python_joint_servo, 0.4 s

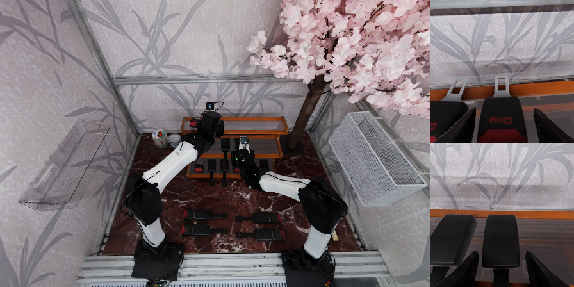R joints 42 106 63 18 35 15, 437 -34 174, 94 8 -34, 8 -100 0, 62. L joints -30 100 91 -19 -27 -13, 484 112 306, 91 -1 -42, -1 -100 -1, 71. Camera -125 51 905, 63 5 -77, 6 -100 -1
right.servo_j([0.742, 1.846, 1.101, 0.306, 0.613, 0.263])
right.gripper.move(0.062)
left.servo_j([-0.515, 1.741, 1.595, -0.337, -0.463, -0.221])
left.gripper.move(0.071)

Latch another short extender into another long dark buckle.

right.servo_j([0.742, 1.847, 1.096, 0.310, 0.612, 0.261])
right.gripper.move(0.059)
left.servo_j([-0.515, 1.741, 1.595, -0.337, -0.462, -0.220])
left.gripper.move(0.067)
